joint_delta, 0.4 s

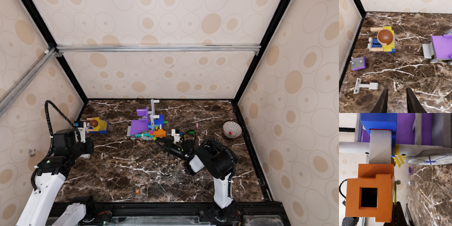R joints 34 112 30 82 -29 87, 316 1 131, 46 89 0, 4 -2 -100, 2. L joints 3 49 45 -37 0 0, 276 324 209, 75 4 -66, 6 -100 0, 27. Camera -109 -58 888, 64 -1 -77, 0 -100 1

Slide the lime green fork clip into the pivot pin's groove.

R496516517506491501498 L500500500500500500501
